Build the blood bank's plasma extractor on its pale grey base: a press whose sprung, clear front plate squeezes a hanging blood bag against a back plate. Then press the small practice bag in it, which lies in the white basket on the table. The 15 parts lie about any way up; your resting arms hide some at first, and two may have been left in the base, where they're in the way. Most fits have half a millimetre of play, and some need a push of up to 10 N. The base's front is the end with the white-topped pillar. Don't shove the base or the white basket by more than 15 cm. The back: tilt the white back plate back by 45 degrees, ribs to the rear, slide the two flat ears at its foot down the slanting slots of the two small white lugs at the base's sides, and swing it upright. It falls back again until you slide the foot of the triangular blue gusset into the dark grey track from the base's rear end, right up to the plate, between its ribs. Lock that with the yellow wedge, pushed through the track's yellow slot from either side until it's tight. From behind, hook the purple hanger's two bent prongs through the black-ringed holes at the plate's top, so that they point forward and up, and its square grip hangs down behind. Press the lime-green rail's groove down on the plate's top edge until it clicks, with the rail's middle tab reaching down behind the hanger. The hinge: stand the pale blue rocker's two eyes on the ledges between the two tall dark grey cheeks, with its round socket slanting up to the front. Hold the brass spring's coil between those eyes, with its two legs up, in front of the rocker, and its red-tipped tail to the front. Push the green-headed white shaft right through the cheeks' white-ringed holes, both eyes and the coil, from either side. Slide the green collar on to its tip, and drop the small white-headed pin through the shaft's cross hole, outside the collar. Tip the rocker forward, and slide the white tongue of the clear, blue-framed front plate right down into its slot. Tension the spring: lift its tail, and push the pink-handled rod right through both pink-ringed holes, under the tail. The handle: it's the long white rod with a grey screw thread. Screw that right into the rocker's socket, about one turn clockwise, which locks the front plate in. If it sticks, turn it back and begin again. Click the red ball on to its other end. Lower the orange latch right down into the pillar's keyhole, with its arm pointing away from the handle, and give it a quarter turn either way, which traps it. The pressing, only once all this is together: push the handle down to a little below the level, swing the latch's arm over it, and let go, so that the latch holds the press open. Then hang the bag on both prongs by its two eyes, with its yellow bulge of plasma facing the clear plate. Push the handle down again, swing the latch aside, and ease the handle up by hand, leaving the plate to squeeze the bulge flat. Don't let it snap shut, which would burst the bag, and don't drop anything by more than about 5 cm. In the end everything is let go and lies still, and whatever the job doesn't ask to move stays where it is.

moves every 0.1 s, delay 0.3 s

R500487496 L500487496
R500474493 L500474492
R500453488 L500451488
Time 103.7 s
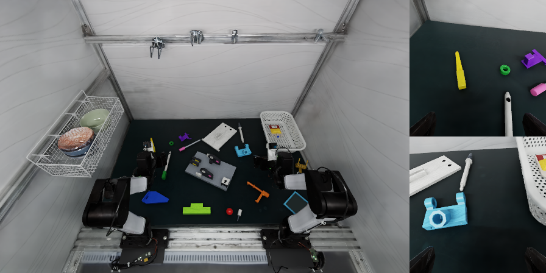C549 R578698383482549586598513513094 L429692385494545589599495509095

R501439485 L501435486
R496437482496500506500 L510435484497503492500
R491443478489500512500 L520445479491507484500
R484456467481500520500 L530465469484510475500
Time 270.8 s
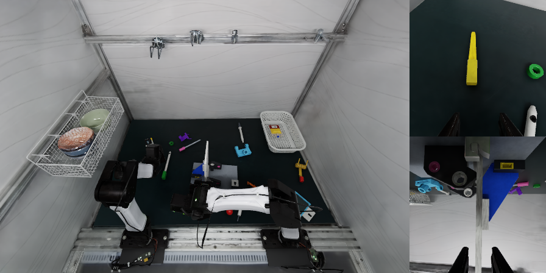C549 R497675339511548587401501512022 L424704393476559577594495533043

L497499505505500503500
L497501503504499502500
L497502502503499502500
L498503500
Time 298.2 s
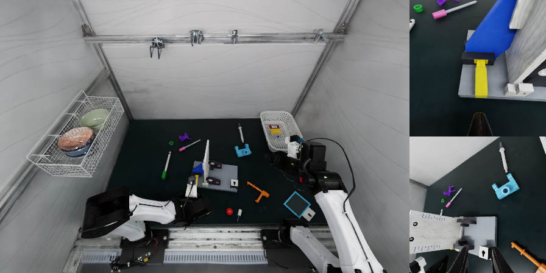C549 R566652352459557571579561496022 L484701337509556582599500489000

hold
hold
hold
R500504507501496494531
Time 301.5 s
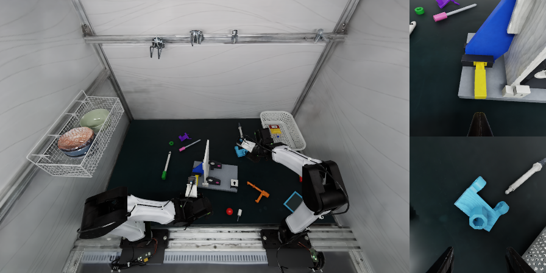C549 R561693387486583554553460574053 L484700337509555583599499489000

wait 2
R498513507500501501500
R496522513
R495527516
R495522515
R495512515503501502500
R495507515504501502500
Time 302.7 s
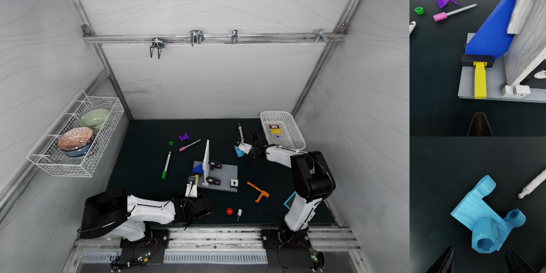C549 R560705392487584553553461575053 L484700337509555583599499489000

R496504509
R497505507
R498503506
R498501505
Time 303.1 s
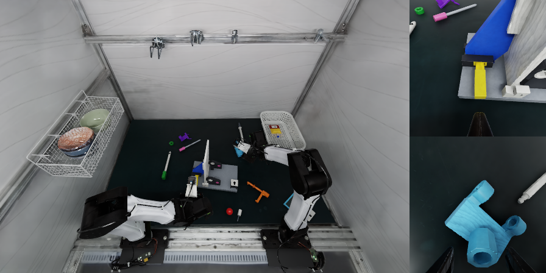C549 R559707394487583554553460575053 L484700337509555583599499489000

R498498504
R499498503
R499498502
R499498502
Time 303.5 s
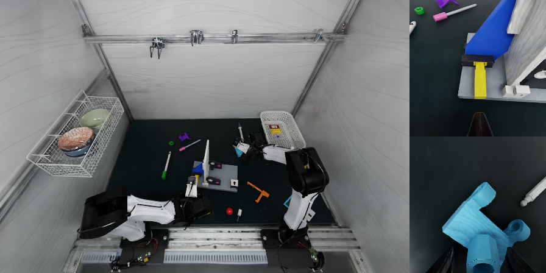C549 R559708395487583554553460575053 L484700337509555583599499489000

R499498501
R499499501
hold
hold
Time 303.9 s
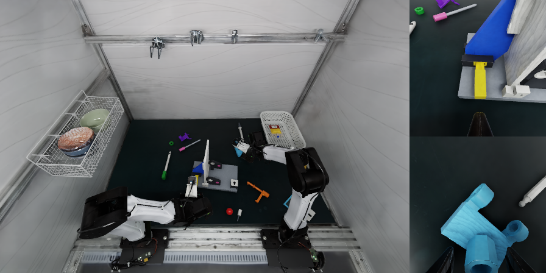C549 R558708396487583554554460574053 L484700337509555583599499489000

hold
R500500500500500500460
R500500500500500500460
R500500500500500500466
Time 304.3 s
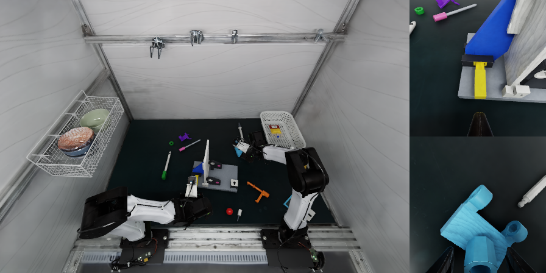C549 R558708396487583554554460574053 L484700337509555583599499489000

R499503497499500500473
R500503497499500500473
R500502497499500500473
R501502497
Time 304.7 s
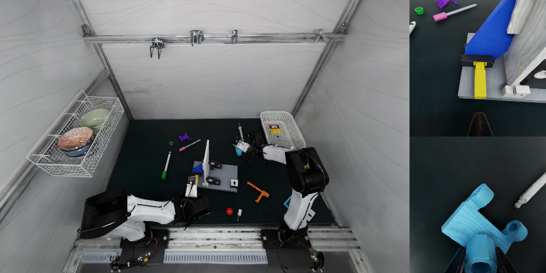C549 R558707397487582556555459573028 L484700337509555583599499489000

R501502497
R501502498
R501502498
R501502498
R501502498
R500501498
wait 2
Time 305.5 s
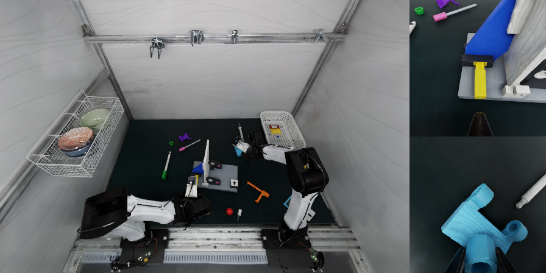C549 R558708396487582555554459573028 L484700337509555583599499489000

R500491499 L501490495497504504500
R500481499 L502481490494509508500
R494464496498505507490 L500471489490519515500
R487447494497509514490 L495471489487528521500
R477442493496515523490 L488474489487535526500
R469445492495519530490 L485477488488540528500
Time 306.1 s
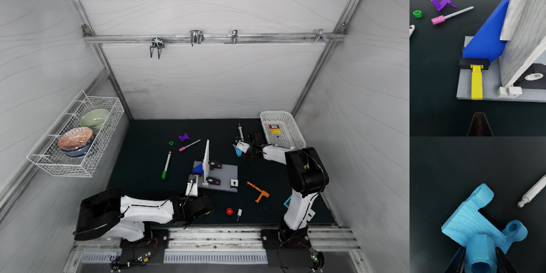C549 R558707395487583554555461574028 L486694336513557581599499485000

R466458487491521533490 L486478484492544526500
R466468483487522534490 L488478480495547524500
R466469483486523535490 L490481478499544520500
R466465485486523535490 L493483478501540516500
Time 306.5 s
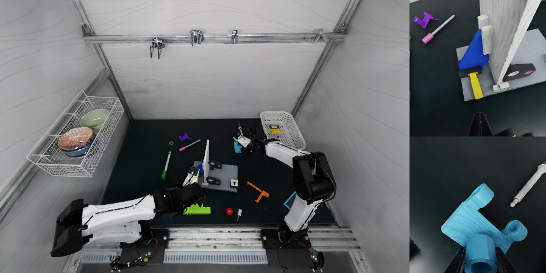C549 R554696393481583553569473567028 L484682336523564573592509462000

R466462485485523535490 L497490480501533512500
R466463484483523534490 L498493484501526509500
R467464483481522533490 L501497488500518506500
R467465482480522532490 L503499492500512504500
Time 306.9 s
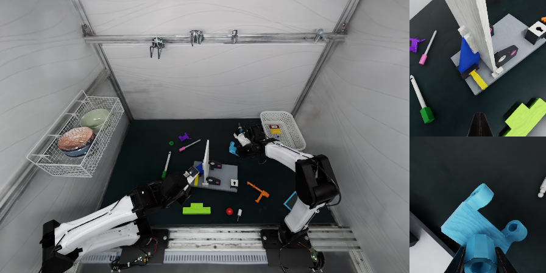C549 R544692387466582545587510548028 L479672332539569561567524430000

R468464481479521531490 L504500495499507502500
R469463480478521531490 L504499497499504500500
R470464479476520529490 L504498498499503499500
R471466478474519528490 L504498499
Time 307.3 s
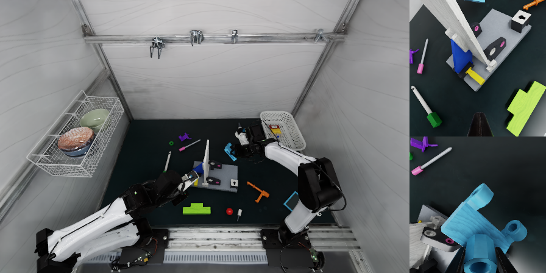C549 R536688381454580539589539524028 L478670329543571555554529421000

R472469476472518527490 L503499500
R473469475472518526490
R474469474471517525490
R474471472469517524490
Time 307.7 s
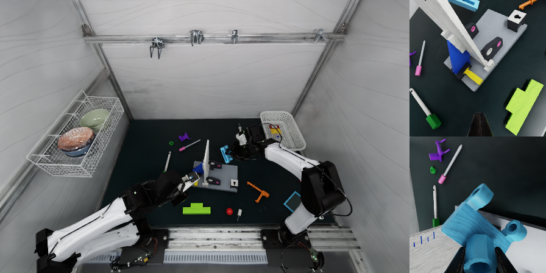C549 R527682374440574531575566488028 L479670329545572553551529419000

R475475473468515522490
R475478474468514521490
R477481479474511517490
R480484483479509515490
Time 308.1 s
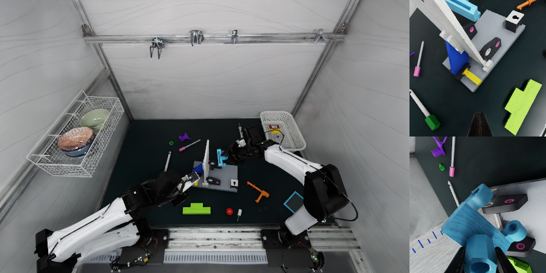C549 R520677367430568522554571454028 L479670328546572553550528418000

R483486490487506512490
R486489495493504510490
R489487499498502507490
R491486501502500506490
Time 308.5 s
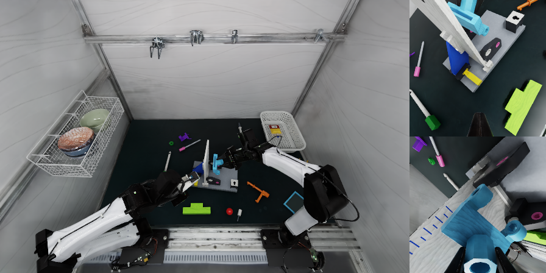C549 R514677360423563512537559428028 L479670329546572553550528418000

R493486502504499505490
R495486502504498504490
R495487501504498504490
R495487501504498504490
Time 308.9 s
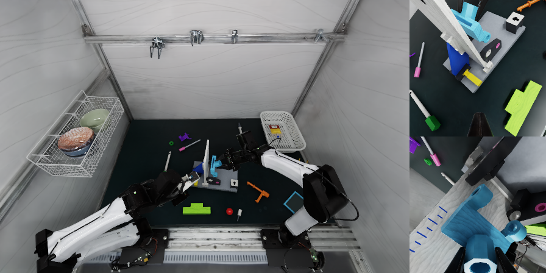C549 R512678359421561511532555423028 L479670329546571553551528418000

R496488501504498503490
R497490501504499503490
R498491501503499502490
R499492501503499502490
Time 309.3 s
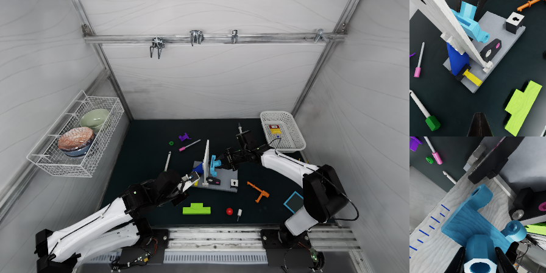C549 R511677359420560511531556423028 L479670329546571553551528418000

R500496501
hold
hold
hold
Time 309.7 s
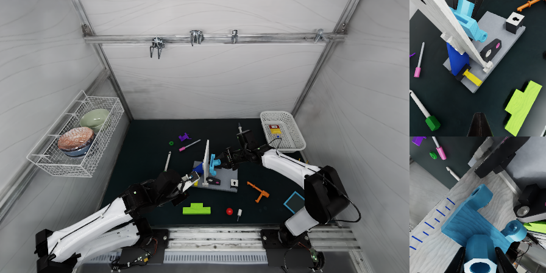C549 R511675359419558512531558424028 L479670329546571553551528418000

hold
hold
hold
R497501502
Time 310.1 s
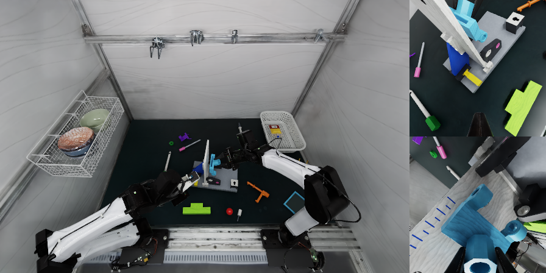C549 R511675359419557511531559425028 L479670329546571553551528418000

R494502502499501500490
R492504503
R490506503
R492508503497502499490
R495512504497502499490
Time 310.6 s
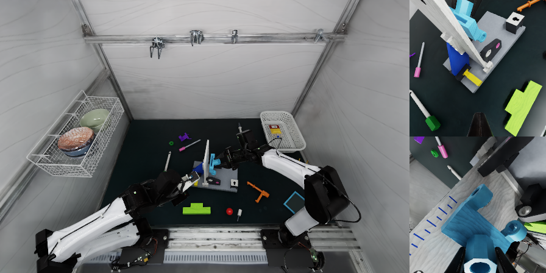C549 R510674359418557512531560426028 L479670329546571553551528418000

R497515504497502498490
R498514503497502498490
R499514502497502498490
R499513501497502498490
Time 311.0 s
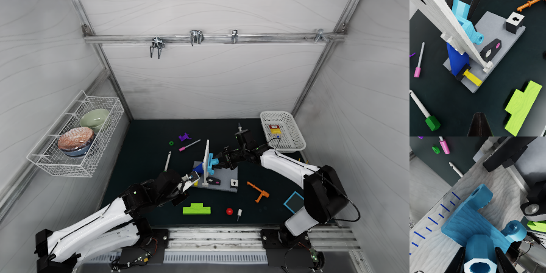C549 R508673359418555512530560426028 L479670329546571553551528418000

R499513500496502497490
R500514500496502497490
R500514500496502497490
R501513500496502497490
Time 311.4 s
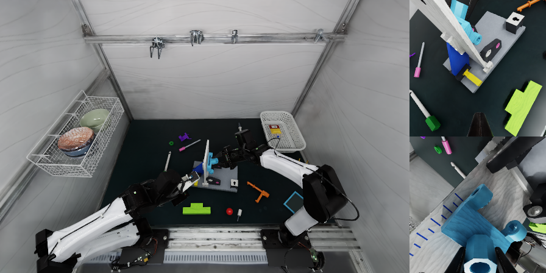C549 R508673360417555512530561427028 L479670329546571553551528418000

R501510500497502498490
R501506499
R501504499
R501504499
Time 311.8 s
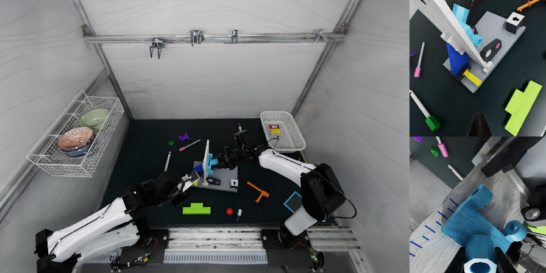C549 R508675360418556512530559425028 L479670329546571553551528418000

R501503499
hold
hold
hold
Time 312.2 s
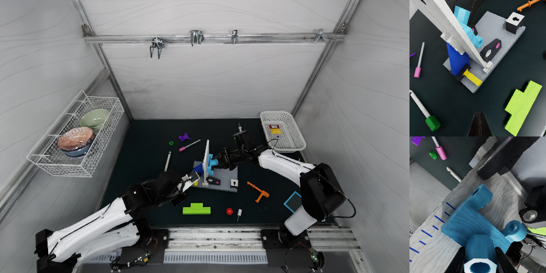C549 R508677360419557512530558424028 L479670329546571553551528418000

hold
R500500500500499500490
R500501499
R499502499
R500502499
R500504499
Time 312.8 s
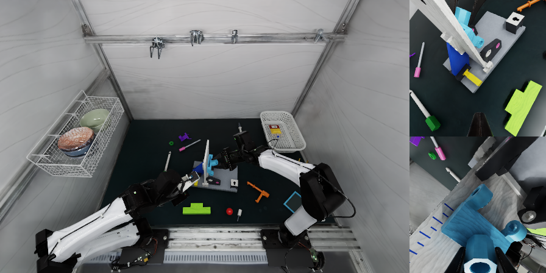C549 R508677360419557512530558424028 L479670329546571553551528418000

R500505499
R499505499
R499505500
R499505500
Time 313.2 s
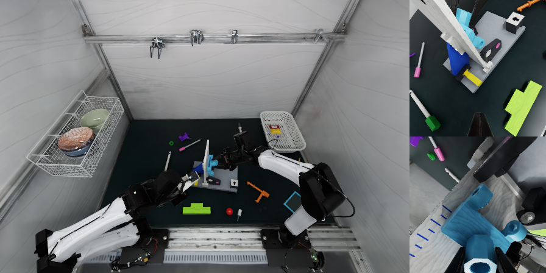C549 R508678360419557512530557424028 L479670329546571553551528418000

R499505500
R499505500
R499504500
R499503500
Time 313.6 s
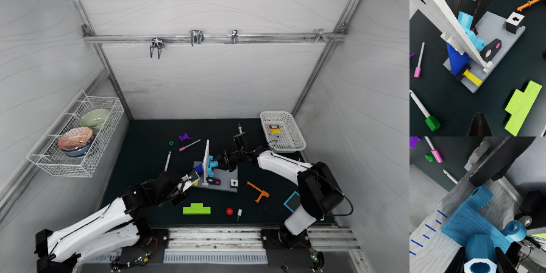C549 R508680360419558511530557423028 L479670329546571553551528418000

hold
hold
hold
hold
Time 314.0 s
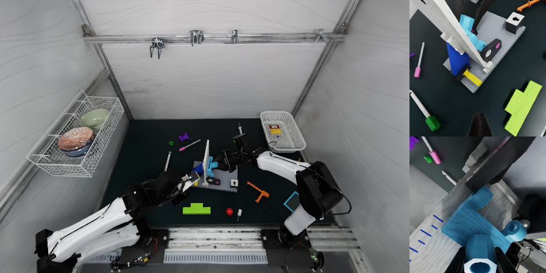C549 R508681360419558511530557423028 L479670329546571553551528418000

R499502500
R499505500
R499506500
R499507500
R499507500
R499507500
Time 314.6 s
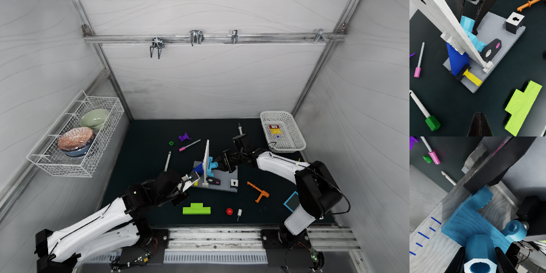C549 R508683360419557511530557424028 L479670329546571553551528418000

R500504500
hold
hold
hold
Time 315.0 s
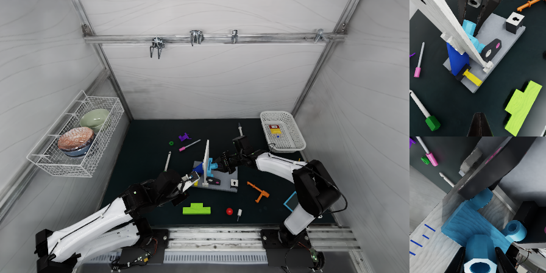C549 R508685360419557511530558424028 L479670329546571553551528418000

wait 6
R500501500500499499518
R500501500500500499518
R501501500500500499516
hold
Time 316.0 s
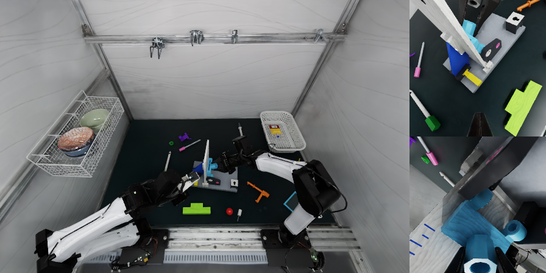C549 R508685359418557511530558425028 L479670329546571553551528418000

R501498500
R501498500
R511491499
R521484498
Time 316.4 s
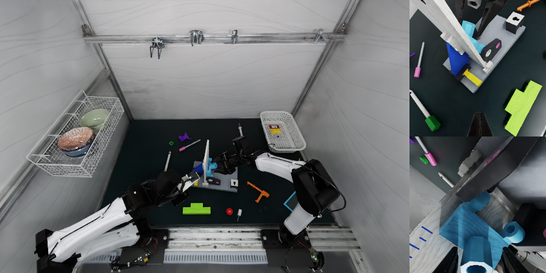C549 R508686359419557511531558425044 L479670329546571553551528418000

R529477496
R532470495
R521476493
R510485492499497502500
R502490494499497502500
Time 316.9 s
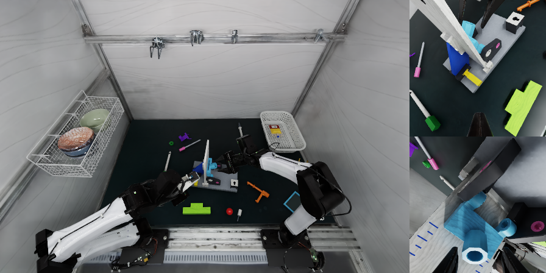C549 R514683360420559512531557424044 L479670329546571553551528418000

R500491496500497503500
R498490498500498503500
R498489499501498503500
R499490500
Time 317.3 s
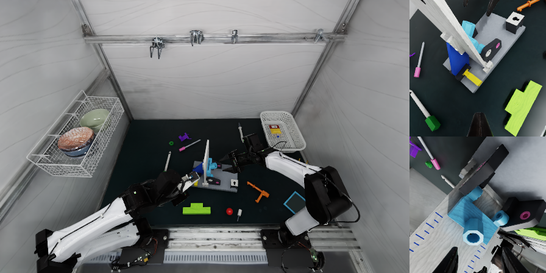C549 R518681358420559511531557424044 L479670329546571553551528418000

R500492500
R500495500
R500497500
hold
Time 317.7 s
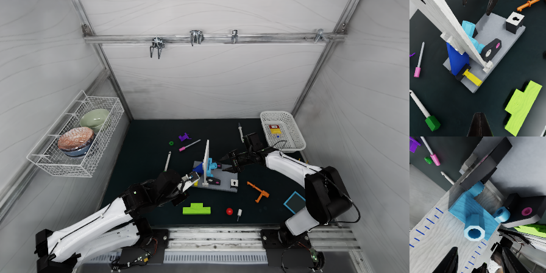C549 R517679358419558510532557424044 L479670329546571553551528418000

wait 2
R515496500503501498500
R531492500506502496500
R555493499513504490500
R570500496517504484500
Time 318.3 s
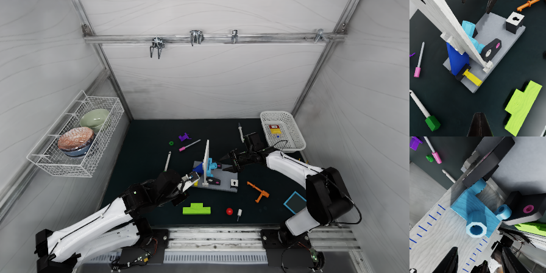C549 R518678358419557510531558425044 L479670329546571553551528418000

R579514491519502477500
R582527489518501471500
R582534487515499466500
R582536486514497463500
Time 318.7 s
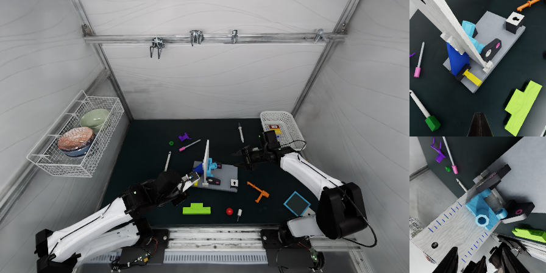C549 R534671359423559525531568434044 L479670329546571553551528418000

R583535485511494460500
R583535484508492459500
R584533483503490458500
R583532481499488458500
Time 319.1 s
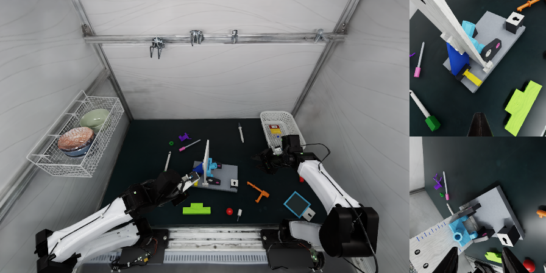C549 R557674358441570540545570445044 L479670329546571553551528418000

R583530480494486460500
R583528482490484461500
R582527484486483465500
R580526486485482468500
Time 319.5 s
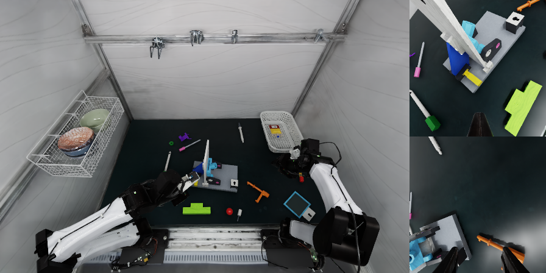C549 R587680354472585546573550453044 L479670329546571553551528418000

R569526487485484474500
R558527489485485479500
R540526494488488485500
R529525499491491489500
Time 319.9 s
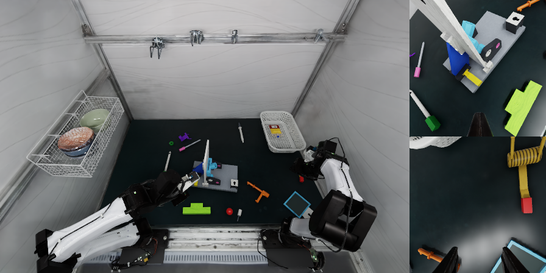C549 R609686351494593537588523458044 L479670329546571553551528418000

R517518500494495493500
R511512499496497496500
R507509498497499497500
R505508497497500498500
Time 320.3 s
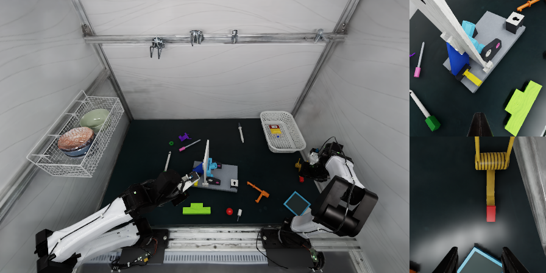C549 R623693349504597525595504468044 L479670329546571553551528418000

R503508497497501499500
R503509496496501499500
R502509496496501500500
R501507497
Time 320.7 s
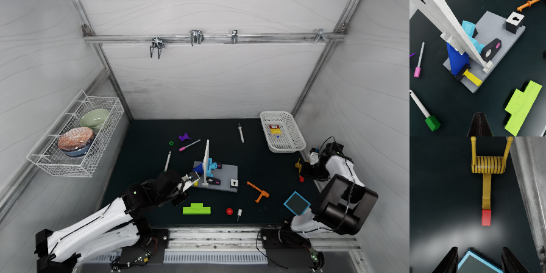C549 R625694349506596526595502470044 L479670329546571553551528418000

R500504498
R499502498
R499501499
R499501499
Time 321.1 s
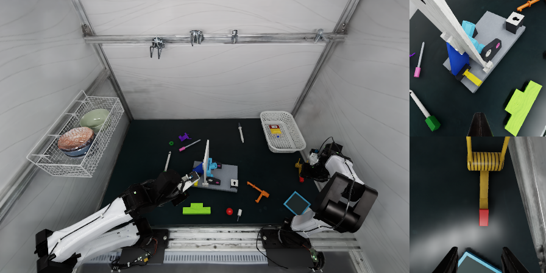C549 R626695349507597523595500469044 L479670329546571553551528418000

R499501499
R499501499
R499501499
R499501499
R499501499
R499501499
R499501499
R499501499
hold
R502514503
R505524506500501500500
R508529508
R509524511
R509516513504501497500
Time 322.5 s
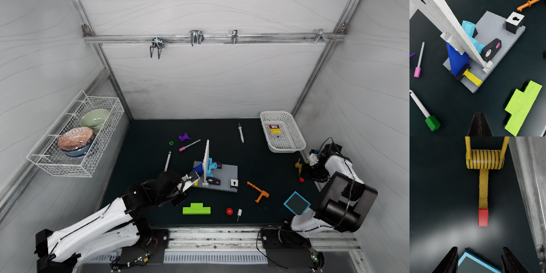C549 R626698348506597521595501469044 L479670329546571553551528418000

R508512513504501497500
R506508511503501497500
R505507509503500498500
R504506508502500498500
